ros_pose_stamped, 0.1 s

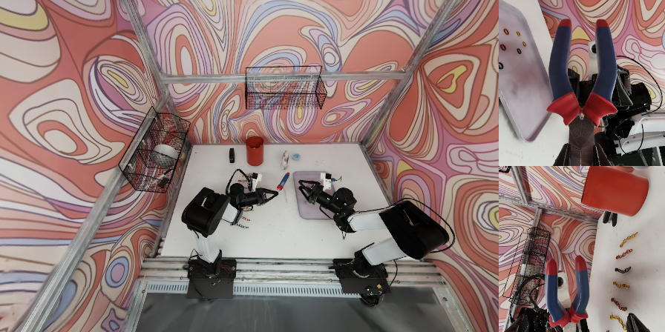R 308 -92 160, 66 75 -4, 16 -19 -97, 70. L 275 27 146, 21 -98 -2, -31 -9 95, 17. Camera -154 115 880, 63 3 -78, 0 -100 -4
right_pose: {position: {x: 0.3078, y: -0.0924, z: 0.1596}, orientation: {x: -0.700, y: 0.172, z: -0.323, w: 0.613}}
right_gripper: {position: 0.0699}
left_pose: {position: {x: 0.2745, y: 0.0273, z: 0.1456}, orientation: {x: 0.714, y: -0.041, z: 0.187, w: 0.674}}
left_gripper: {position: 0.0165}

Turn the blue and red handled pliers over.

right_pose: {position: {x: 0.2961, y: -0.0914, z: 0.1494}, orientation: {x: -0.752, y: 0.069, z: -0.309, w: 0.578}}
right_gripper: {position: 0.0620}
left_pose: {position: {x: 0.2673, y: 0.0314, z: 0.1173}, orientation: {x: 0.735, y: -0.149, z: 0.180, w: 0.636}}
left_gripper: {position: 0.0011}
